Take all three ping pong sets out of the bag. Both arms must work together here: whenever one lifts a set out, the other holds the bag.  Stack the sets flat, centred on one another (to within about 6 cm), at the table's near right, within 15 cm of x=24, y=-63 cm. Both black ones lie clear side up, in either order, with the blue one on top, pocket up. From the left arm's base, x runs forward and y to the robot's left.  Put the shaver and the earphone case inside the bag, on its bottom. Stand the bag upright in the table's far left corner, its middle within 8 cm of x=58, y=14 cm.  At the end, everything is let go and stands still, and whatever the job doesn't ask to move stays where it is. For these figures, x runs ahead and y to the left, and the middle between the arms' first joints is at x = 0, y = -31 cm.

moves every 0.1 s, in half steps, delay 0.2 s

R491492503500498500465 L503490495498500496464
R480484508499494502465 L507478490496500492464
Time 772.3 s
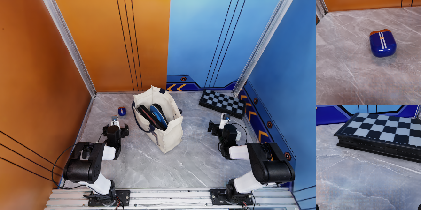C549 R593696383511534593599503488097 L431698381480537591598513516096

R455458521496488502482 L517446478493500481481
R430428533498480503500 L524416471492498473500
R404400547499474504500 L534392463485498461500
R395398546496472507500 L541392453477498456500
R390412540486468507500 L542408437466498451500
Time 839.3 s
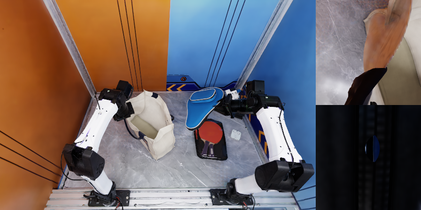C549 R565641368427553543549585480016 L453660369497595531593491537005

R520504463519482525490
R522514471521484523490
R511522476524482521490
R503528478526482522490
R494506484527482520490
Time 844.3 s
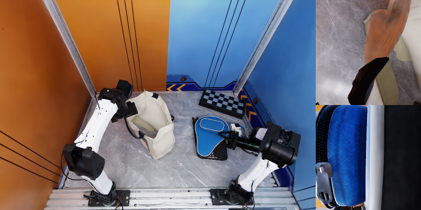C549 R585695358413523545523597496051 L454659370497594533592490537084

R553520497488498435500 L467422481517504499500
R568514499490498431500 L447444496511504498500
R571492502494498433500 L430480516501506498500
R567474501495500439500 L426502528495508497500
R557466497493500445500 L435514536493514496500
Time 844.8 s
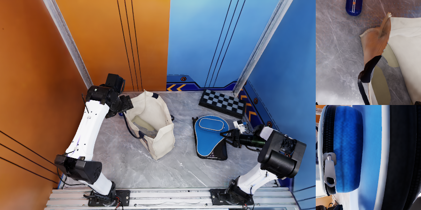C549 R591694357423548542550586494051 L448644370500589545592482536085

R550460497496496449500 L441520542493516493500
R547462498495494453500 L442520543493516493500
R545464497495490453500 L443516546496516492500
R546472499498484456500 L451526549493518493500
R546478499503476456500 L460540550492518494500
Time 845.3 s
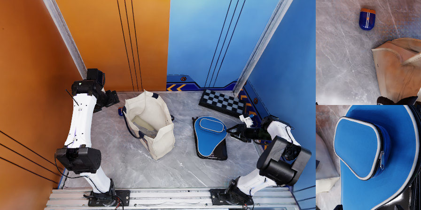C549 R598685358435565541569572495051 L431645379503590544591479536085

R540490501502474461500 L471544543490516493500
R540502501500472464500 L487558542488514497500
R542510502499470466500 L495562544491512499500
R544508505502468465500 L499568548490512501500
R544504505504468464500 L501574556492510502500
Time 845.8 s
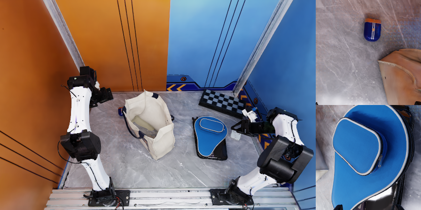C549 R603679359441572536579561508051 L423653389508591540592478532085

R544504505504468464500 L501578560492510504500
R545504504504468464500 L502578562494508506500
R538508501501476469500 L503552545497508505500
R538510501501476469500 L503550545498508506500
R539510502501474469500 L501554549497508508500
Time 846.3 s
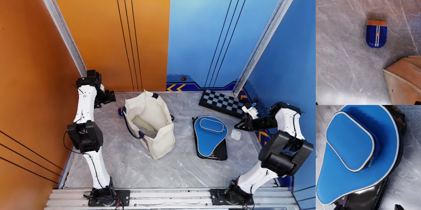C549 R608677361444577530583550525051 L422667399509594533593481530085

R546508507503470466500 L501568556494508508500
R540510505503476471500 L501562542493506507500
R541520503501474469500 L508568534492506509500
R543526504502472468500 L515568532494504513500
R545530508503470466500 L519566537496504514500
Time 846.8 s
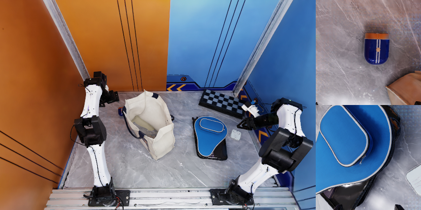C549 R612676362447581525582541539051 L422678408508595530595484527085

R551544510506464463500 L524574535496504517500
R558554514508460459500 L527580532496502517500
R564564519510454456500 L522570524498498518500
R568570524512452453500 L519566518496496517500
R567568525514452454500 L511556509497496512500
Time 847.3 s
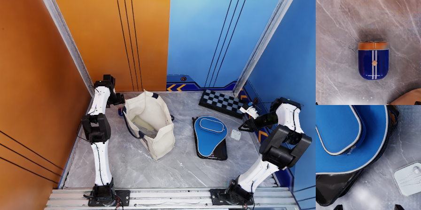C549 R616682363451585519577532556051 L428688414502596529597491524085

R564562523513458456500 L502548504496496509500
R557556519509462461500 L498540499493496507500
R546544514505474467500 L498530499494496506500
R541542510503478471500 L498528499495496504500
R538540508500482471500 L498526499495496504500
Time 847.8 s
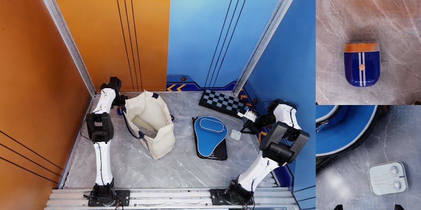C549 R622690366460590516564515575051 L431694416496596529597497523085

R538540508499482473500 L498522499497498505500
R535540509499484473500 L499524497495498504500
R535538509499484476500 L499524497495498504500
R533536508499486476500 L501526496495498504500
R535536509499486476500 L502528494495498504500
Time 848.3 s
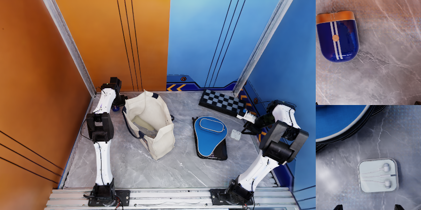C549 R625694367465592516557508582051 L430695417495595529597497524085

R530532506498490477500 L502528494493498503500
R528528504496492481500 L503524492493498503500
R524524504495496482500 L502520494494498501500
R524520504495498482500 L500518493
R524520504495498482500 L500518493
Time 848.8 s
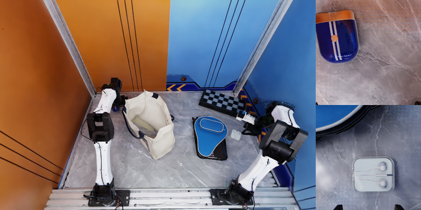C549 R626696368467593516552504585051 L431696417494596529597498525085

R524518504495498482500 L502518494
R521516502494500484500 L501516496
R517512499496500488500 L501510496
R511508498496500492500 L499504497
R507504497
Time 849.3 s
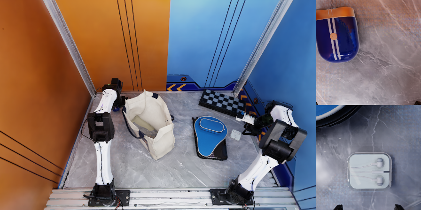C549 R628698369472595515551502586051 L431698417494596527597499525085

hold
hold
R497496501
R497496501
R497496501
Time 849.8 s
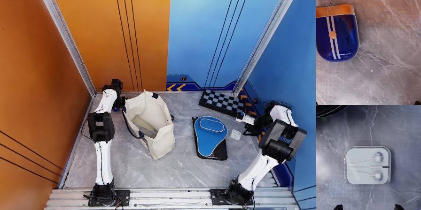C549 R630699368475596513551502586051 L431698416494596527597499525085

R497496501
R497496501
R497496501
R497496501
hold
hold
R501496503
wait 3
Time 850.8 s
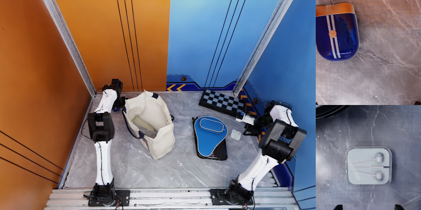C549 R630699368475596512551502586051 L431698416494596526597499525085

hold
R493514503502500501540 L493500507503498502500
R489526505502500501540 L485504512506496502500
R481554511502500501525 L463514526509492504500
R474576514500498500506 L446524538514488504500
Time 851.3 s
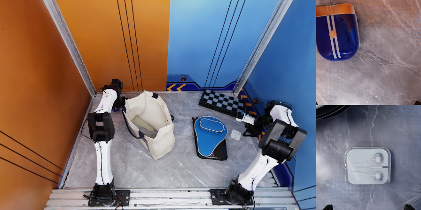C549 R630699368474596513551502586080 L431698416494596527597499525085

R473582518 L430540547516484506500
R481574521 L425550551517482507500
R492550519507502497500 L445540543514486504500
R499534516508502496500 L463540541512492503500
R498526513507502497500 L477540535509496501500
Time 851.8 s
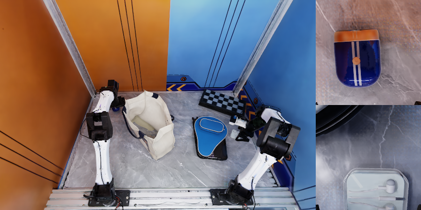C549 R624711370472596510549505587095 L421703422489594532595500532085

R496526509 L480538534509496501500
R496522507 L480526530508496503500
R496522502 L481518526508496503500
R497518501 L483512525509498501500
R496518499 L484512523507498500500
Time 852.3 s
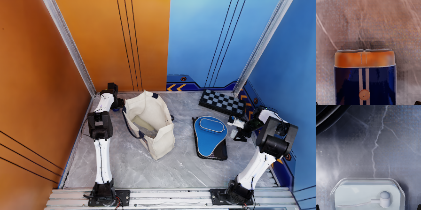C549 R623714372474596513550502587095 L418711426488593533594500534085

R494516498 L486516522506498502500
R494516498 L485518519
R495518497 L486518517
R495518497 L486516517
R495518497 L487510516
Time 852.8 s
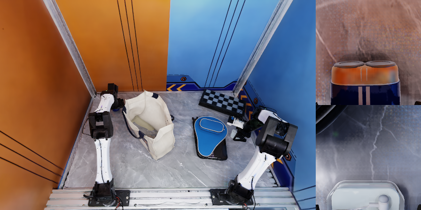C549 R623715372474596513550502587095 L418714428487593535594500534085

R495516497 L487506513
R497514498 L488502511
R497512498 L488502511
R496512495 L487502508
R498510496 L487502508
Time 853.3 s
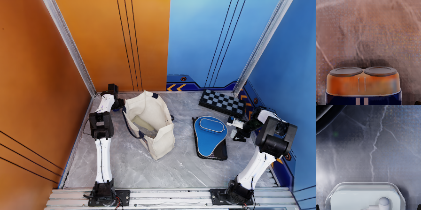C549 R623716372474596513550502586095 L417715429487593535594500534085

R498506499 L488504507
L492504504
L499504502
hold
hold
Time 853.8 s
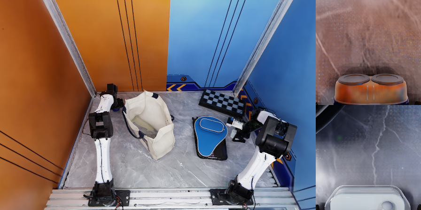C549 R623717372474596513550502586095 L416715430486592537593500536085

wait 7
R498500499500500500495 L501502498498500499495
R498500499500500500495 L501502498498500499495
R498500499500500500490 L501502498498500499490
R499500497498500499490 L501500498500500500490
R499500497498500499490 L501500498500500500490
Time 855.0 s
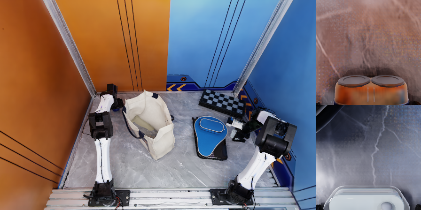C549 R623717372474596514550501587090 L415715431486592537593500536079

R499500497498500499490 L501500498500500500490
R501494496498500499490 L501490498500500500490
R501488496497500501490 L499480497500500500490
R501470496497500501490 L498450492500500500490
R501452496498500499490 L499420487500502500490
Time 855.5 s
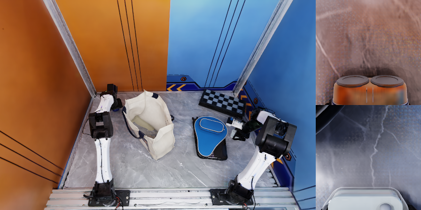C549 R623717373474596514550501587071 L416716430486592536593500536060

R503428499501500498490 L500382471504504501490
R507408507505500496495 L499354458509506501495
R507392512508500496495 L500334435511510502495
R505408511508500496495 L498354453513508502495
R501408506508500496505 L495356446514508500505
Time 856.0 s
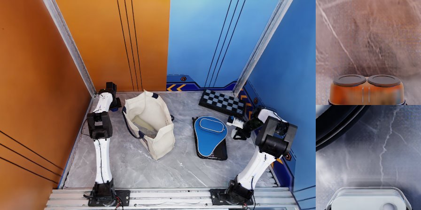C549 R622712371472595510550506586066 L416708425487594532594502534057

R492418502506502499500 L494380448512508501500
R487420506506502499500 L495396435507508500500
R483418508509502501500 L496392437510510499500
R487428508510502499500 L498406456510508499500
R483430508511504502500 L498404456510508499500
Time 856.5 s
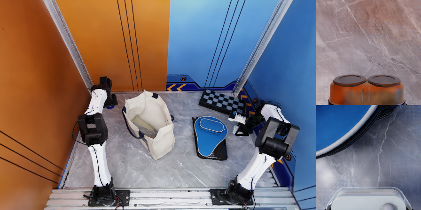C549 R620703372471595509550507586066 L416688414487593536595502530057

R476430511511504502500 L500404450510508499500
R468426512511504505500 L500398438510508499500
R475432512512504503500 L500408450510506499500
R475430512512504503500 L500402450512506501500
R475430512514506504500 L500406445510508499500
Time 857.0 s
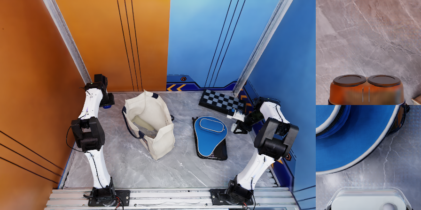C549 R615697372468594508550510586066 L415676406488592537597502526057

R470426513513506506500 L500400435508508498500
R475432512514504504500 L499412447510506499500
R473430511514504504500 L500404445512508501500
R471430512513506506500 L502400446512508501500
R465426513513506506500 L502390439512510501500
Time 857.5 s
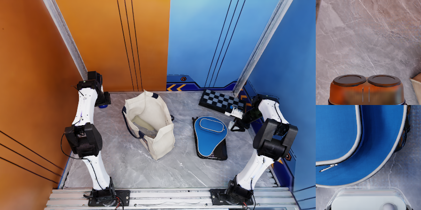C549 R610692373464593509551512585066 L415665397489592538597502523057

R475432512514504504500 L500402450514508500500
R471428512513504506500 L512402443514508500500
R467426509514506507500 L523404436513508499500
R465426510514506507500 L525408440511508498500
R458422508513506509500 L548416443512510496500
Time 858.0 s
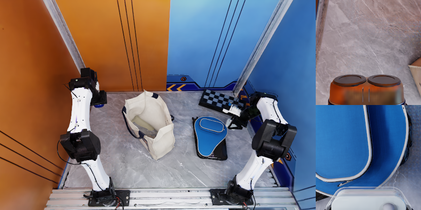C549 R604687374460591510553514584066 L415654389489591540598503519057

R457418510513506509500 L569428447513510494500
R462422511513506509500 L575442452512510493500
R463424509513506509500 L583456459510508492500
R462426506513506509500 L582472463508504491500
R461424508513506509500 L589482468507502490500
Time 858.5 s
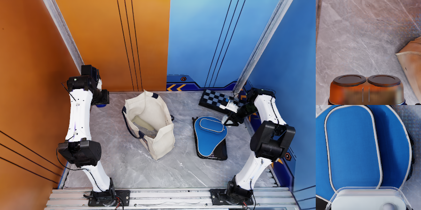C549 R596681375456589511554516583066 L424644381493590543599502512057

R469432506514506507500 L565480474508498491500
R471430507514506507500 L562474476513496492500
R469428506514506507500 L563472474513494492500
R463424509515506510500 L574470475516496491500
R469432506516504508500 L560468482516498491500
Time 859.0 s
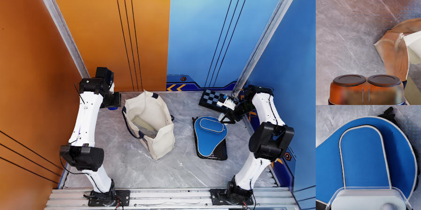C549 R590676375452587512555519581066 L440645377499591541600498507057

R469430506516504508500 L557470483516496491500
R469428506514504507500 L560470485516494491500
R463422509516504508500 L574472482516496491500
R469432506516504508500 L560470485516498491500
R467434502513504509500 L555474486514494490500
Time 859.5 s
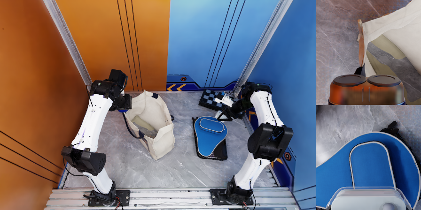C549 R584670376449585513556521580066 L455645373502591542600495504057

R467430502512506511500 L557476487514492490500
R461422505515506510500 L569480486514492490500
R453420509516506513500 L573500491511488491500
R449422512514508514500 L564522502508480491500
R459428511514506512500 L541526510507478493500
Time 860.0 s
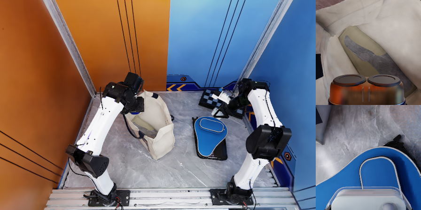C549 R578665377445583514556524579066 L471645370506590544600492501057

R463436516514508512500 L524540525506470494500
R465444520513510509500 L513552535505464496500
R462450525511510509500 L511564538504462498500
R461454534512510508500 L509572540504460498500
R461456544513510509500 L511570538507462497500
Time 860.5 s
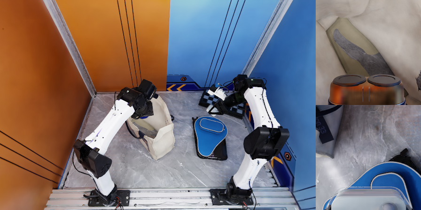C549 R570659378442580515558527577066 L478655371501591542599492513057

R462468549511510509500 L508568539507460497500
R473476544509510508500 L505542532509468497500
R473474544510510507500 L502544530508468498500
R470470545510510507500 L497552527507468497500
R464464551513510506500 L494568527506466499500
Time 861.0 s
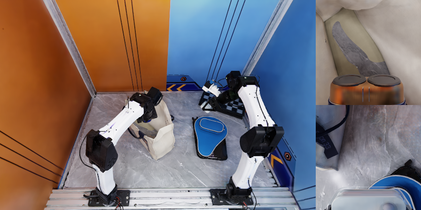C549 R562657382441579516561531573066 L480671376492592538594495533057

R460468553512510508500 L489582524504466501500
R460472553510512507500 L486582522504468501500
R465472553510512507500 L482572519507470500500
R462470557512512508500 L479568520510472499500
R461470558513514506500 L476570522510474499500
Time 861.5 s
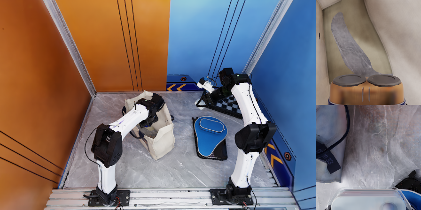C549 R554656388439578517563534570066 L479688378484593533588498548057

R468470551513512506500 L477556521510478499500
R473470547512512503500 L480550523508484498500
R479472546512510503500 L483542522508488498500
R484472542512510503500 L483538522507492500500
R490478529511508502500 L484526516504492501500
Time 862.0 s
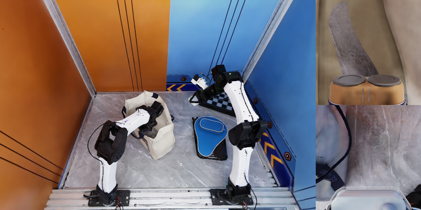C549 R547655395438576519566537566066 L477702379481593531582498557057

R494480523510506499500 L486522514504494501500
R496478524512506501500 L488518511504496501500
R495478526513504499500 L486520510
R496480524512504501500 L486520507
R499478523513504499500 L486518507
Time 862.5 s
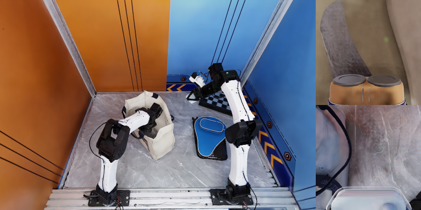C549 R544655397437575521567539563066 L476708382481593532581496558057

R501480520513504499500 L487512506
R501478520513504499500 L487512506
R498478521513504499500 L485514504501498503500
R497478522513504499500 L486512503
R499480519513502499500 L487508501
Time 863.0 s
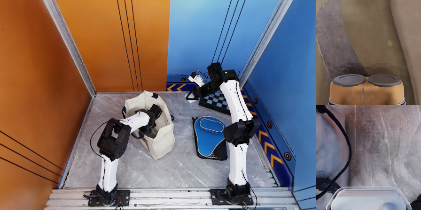C549 R543655398437575521568539562066 L475712382481593532581496559057

R502482518513502499500 L487502501
R505482518513502499500 L487500501
R505480518513502499500 L488500499
R505480518514502500500 L490500501
R504484515512502501500 L493498500
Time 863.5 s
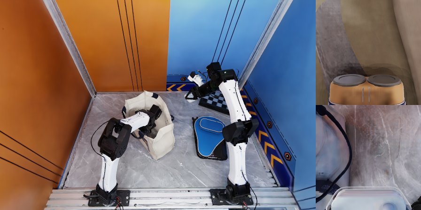C549 R542655399437575521568539562066 L475713383481593532581496559057

R505488511510502499500 L496496502
R504482508509502501500 L496496502
R503482502507502500500 L499496502
R503482499 L499496502
R502482497 L500496500
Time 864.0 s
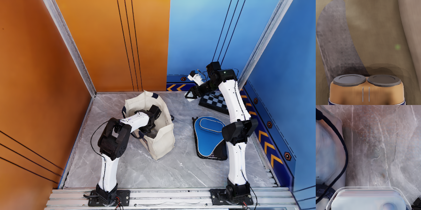C549 R542655401438575524569537563066 L474714383480593532581497559057

R502484497
R502486497
R502490497
R499494497
R499496497
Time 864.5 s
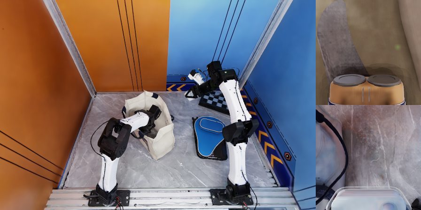C549 R542653401438574525569536563066 L473714383479593532580497559057

R499496497
hold
hold
hold
L502496501
L502496501501500498515
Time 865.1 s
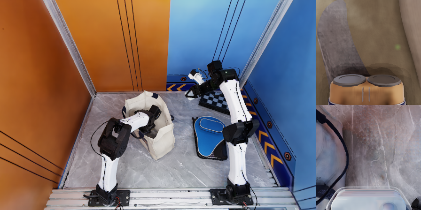C549 R542652401438574526569535563066 L473714383479593532580498559057

L502496501501500498515
L502496501501500498509
hold
hold
hold
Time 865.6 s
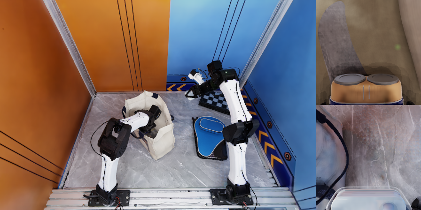C549 R542652401438574526569535563066 L473714383479592532580497559070

L501490498
L503480495
L508452491
L512428486502500501500
L514434490
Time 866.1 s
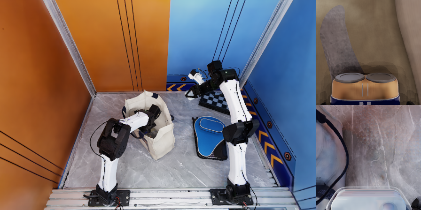C549 R542652401438574526569535563066 L473712383480592533580497559070

L518424491503502499500
L521424487502506501500
L522418486500508500500
R494502498 L520408484500512500500
R487500494 L520404484500518500500
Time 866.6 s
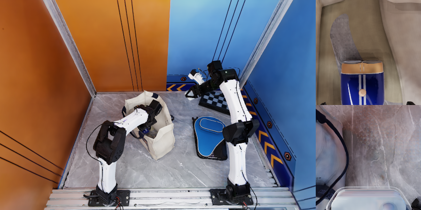C549 R542652401438574526569535563066 L476699382481592535581494558070

R484500492 L520410484499522502500
R464494486 L517412478498528503500
R446486481504502501500 L516414472496530502500
R436482477507502500500 L513414470497534501500
R426478475509504501500 L509412465498536499500
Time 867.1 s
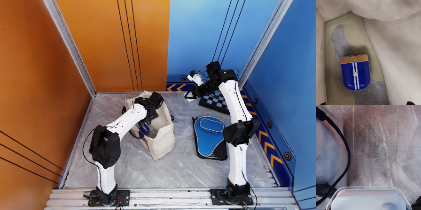C549 R540654399439575524569537562066 L478680381485590541587492549070

R422476480511508502500 L507412464501538498500
R420480480509510501500 L506410463501538498500
R442486493509508501500 L508438474498530499500
R442488493506510502500 L508440474498530499500
R439488491506510502500 L507440471498534499500
